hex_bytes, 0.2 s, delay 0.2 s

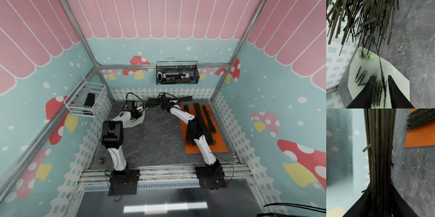R 71 718 708, 25 47 85, 12 85 -51, 36. L -203 789 620, 26 74 62, 52 44 -73, 29. Camera 884, 1 76 65, 100 -2 0

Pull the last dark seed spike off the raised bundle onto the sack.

7FE800800800800800FFF7FD7F98018048057FFFFF
